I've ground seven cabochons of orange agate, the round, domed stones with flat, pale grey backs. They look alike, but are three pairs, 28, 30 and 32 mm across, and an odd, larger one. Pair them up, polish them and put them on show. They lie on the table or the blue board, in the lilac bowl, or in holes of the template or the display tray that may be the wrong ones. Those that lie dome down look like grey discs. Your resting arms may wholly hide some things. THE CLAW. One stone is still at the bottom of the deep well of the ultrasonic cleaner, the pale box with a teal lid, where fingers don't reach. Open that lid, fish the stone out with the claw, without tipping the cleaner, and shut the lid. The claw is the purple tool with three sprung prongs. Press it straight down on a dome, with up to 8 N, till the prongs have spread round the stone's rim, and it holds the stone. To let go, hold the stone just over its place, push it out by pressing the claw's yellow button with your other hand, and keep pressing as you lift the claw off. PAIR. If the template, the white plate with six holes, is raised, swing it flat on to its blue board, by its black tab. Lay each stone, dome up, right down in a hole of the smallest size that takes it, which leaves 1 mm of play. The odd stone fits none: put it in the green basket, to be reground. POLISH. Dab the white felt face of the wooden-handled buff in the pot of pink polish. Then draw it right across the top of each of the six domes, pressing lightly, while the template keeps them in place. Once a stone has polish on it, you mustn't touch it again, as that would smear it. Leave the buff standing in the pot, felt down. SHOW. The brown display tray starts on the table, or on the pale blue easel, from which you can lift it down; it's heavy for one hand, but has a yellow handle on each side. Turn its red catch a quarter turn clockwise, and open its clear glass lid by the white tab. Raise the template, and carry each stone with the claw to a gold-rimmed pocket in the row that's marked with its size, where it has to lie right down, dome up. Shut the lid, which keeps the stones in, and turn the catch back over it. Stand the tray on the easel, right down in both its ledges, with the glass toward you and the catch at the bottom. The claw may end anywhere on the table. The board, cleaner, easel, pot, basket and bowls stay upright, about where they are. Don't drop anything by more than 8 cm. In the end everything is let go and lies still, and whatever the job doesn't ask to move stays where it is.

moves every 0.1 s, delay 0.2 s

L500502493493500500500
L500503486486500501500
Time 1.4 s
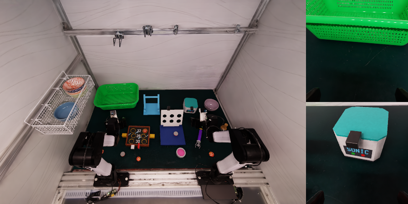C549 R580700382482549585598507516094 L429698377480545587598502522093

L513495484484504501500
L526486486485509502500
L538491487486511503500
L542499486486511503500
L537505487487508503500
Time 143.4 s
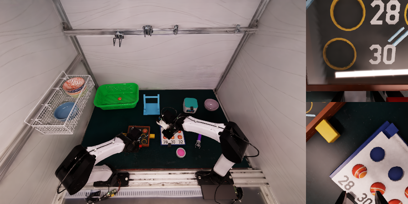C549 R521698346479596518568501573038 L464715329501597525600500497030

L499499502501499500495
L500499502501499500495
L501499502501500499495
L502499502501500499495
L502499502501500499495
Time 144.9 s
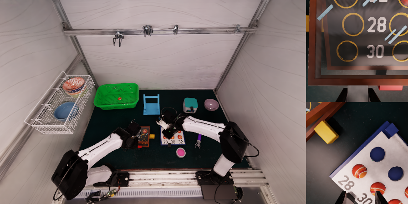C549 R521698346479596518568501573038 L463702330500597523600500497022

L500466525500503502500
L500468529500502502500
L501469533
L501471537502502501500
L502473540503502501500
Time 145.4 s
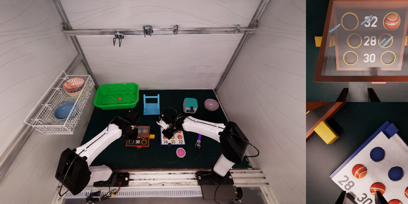C549 R521698346479596518568501573038 L463688338500598522600500497022

L502477542503502501500
L502479544503502501500
L502483546503502501500
L503486547503502500500
L503490547503502500500
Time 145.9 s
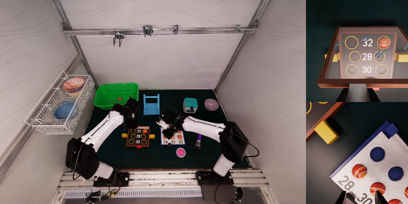C549 R521698346479596518568501573038 L464678352500597522600500497022

L503493547
L502497547
L502500544501501501500
L501503532
L501504526
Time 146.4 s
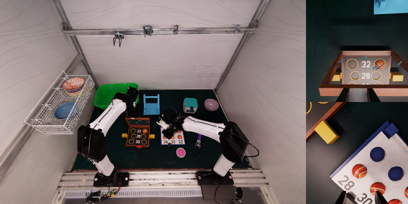C549 R521698346479596518568501573038 L464674369501597526600500497022

L501505524
L501506526
L501506522
L501506518501500500500
L501506516
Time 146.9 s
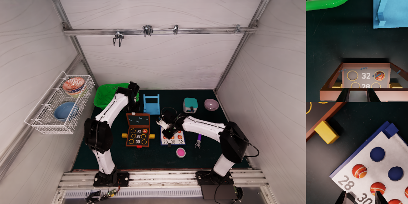C549 R521698346479596518568501573038 L464675378500597526600500497022

L501506517
L501507519
L501506517
L501506516
L501506515
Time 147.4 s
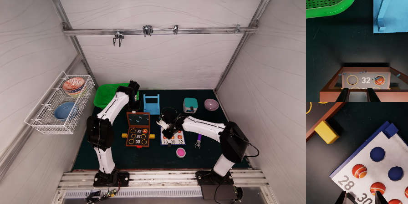C549 R521698346479596518568501573038 L465675382500597526600500497022

L501506514
L501505511
L501504509501500500518
L501504509501500500518
L500505508500500500511
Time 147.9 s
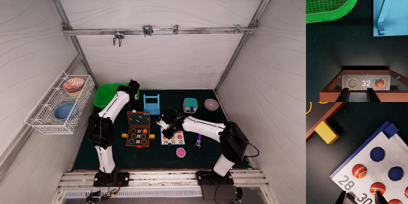C549 R521698346479596518568501573038 L465676384500596526600500497025

L499505505
L499505504
L499503502
hold
hold
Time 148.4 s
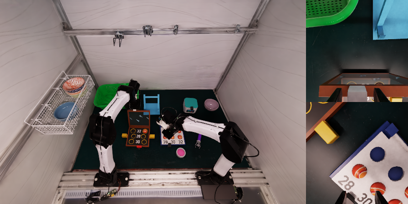C549 R521698346479596518568501573038 L465677386501596527600500498039

hold
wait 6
R508493506500503501500 L500489496
R517486511500506500500 L500477494
R521481514500507500500 L502464491500503501500
R522476515500507501500 L503458487499506501500
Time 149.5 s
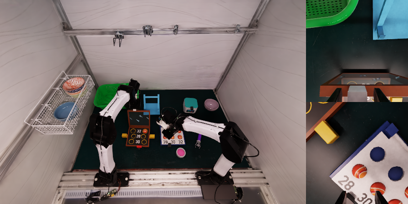C549 R521698346480596518568501573038 L465675386501596527600500497039

R515477510501505502500 L503471486498506501500
R512478507502504502500 L505487482496513502500
R511480506501503501500 L507500480495520503500
R510482506501503501500 L511504479496526503500
R508482506502503502500 L514507478498529503500
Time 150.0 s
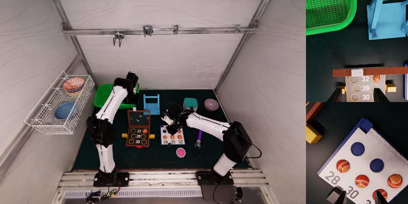C549 R528694351483597519574501567038 L465662384503596529599501488039

R506486503 L516512476500530502500
R504487501 L519511478503531500500
R502488501 L520513481506531499500
R502489501 L522516484507532499500
R502490501 L523520485507532498500
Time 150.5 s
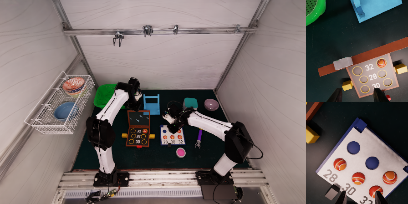C549 R530692352483597519576500565038 L468671376507598520589503455039

R502490502 L523523486507532498500
R502491502 L522525487507531498500
R501494502 L522527487507530497500
R500497501 L519516492507523497500
L519518493507518496500
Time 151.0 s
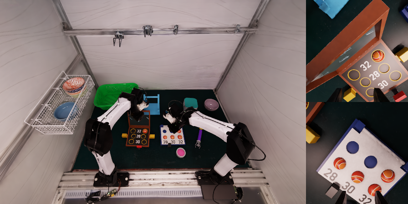C549 R530690352482596521576501565038 L473683368512598515570503429039

L518520494507515496500
L516521492506512496500
L515519494505508496500
L515515498506505496500
L514513498505504496500
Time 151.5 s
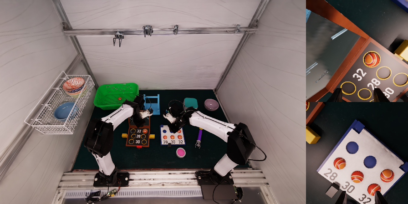C549 R530690352482596521576501565038 L476695364515598514555504416039

L512510497504503496500
L511509497503502497500
L510509496503502497500
L510509495502501497500
L509510494
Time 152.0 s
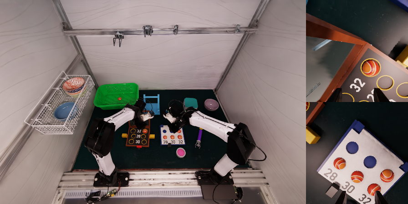C549 R530689352482596521576501565038 L479701364517597517552506415039

L509508495
L509508495
L509509494
L508509494
L506508494
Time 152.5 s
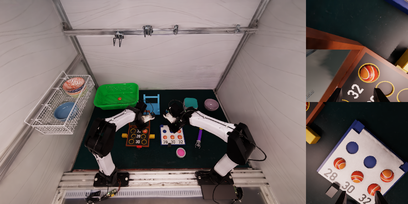C549 R530689352482596521576501565038 L480703364518597519551507414039

L505506494
L504505494
L504505494
L504505494
L504504494
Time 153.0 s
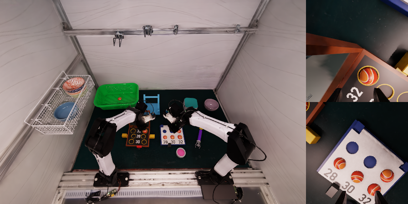C549 R530689352481596521576501565038 L481704364518597519551507414039

L503502497
L502500499
hold
hold
hold
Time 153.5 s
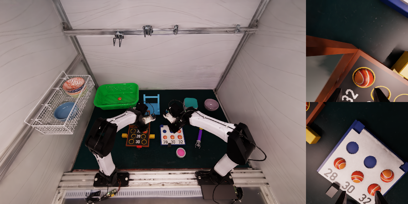C549 R530689352481596521576501565038 L482705362519597518552506415039

hold
L501506499497501502500
L501511498494501503500
L502515498492501504500
L502512499493500504500
L502507500496500502500
L501505501
L500506502
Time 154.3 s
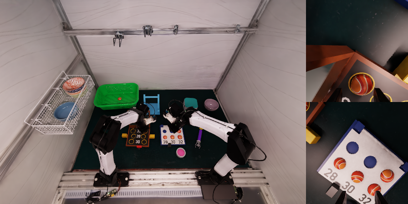C549 R530689352481596521576501565037 L483710361516598512551502414039

L500508501
L500509500
L500509501
L499508500
L499507499
